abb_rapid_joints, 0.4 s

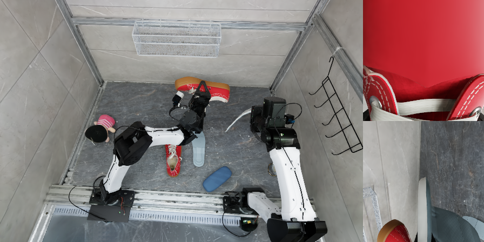R joints 4 58 67 -46 6 89, 305 -302 310, 81 -5 -58, -58 -4 -81, 3. L joints -55 122 81 67 -48 -58, 423 -74 315, 96 -6 28, -29 -19 94, 85. Camera -174 -27 938, 56 3 -83, 6 -100 0
T_ROB_R: MoveAbsJ [3.6,57.9,67.4,-45.5,5.7,89.4], vmax, fine, tool0;
T_ROB_R: g_MoveTo 3.5;
T_ROB_L: MoveAbsJ [-54.7,121.8,80.6,66.5,-48.0,-58.2], vmax, fine, tool0;
T_ROB_L: g_MoveTo 85.4;

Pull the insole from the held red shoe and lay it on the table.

T_ROB_R: MoveAbsJ [6.5,59.7,68.9,-50.4,11.9,69.4], vmax, fine, tool0;
T_ROB_R: g_MoveTo 0.0;
T_ROB_L: MoveAbsJ [-53.5,104.5,64.7,45.5,-44.3,-53.9], vmax, fine, tool0;
T_ROB_L: g_MoveTo 45.0;
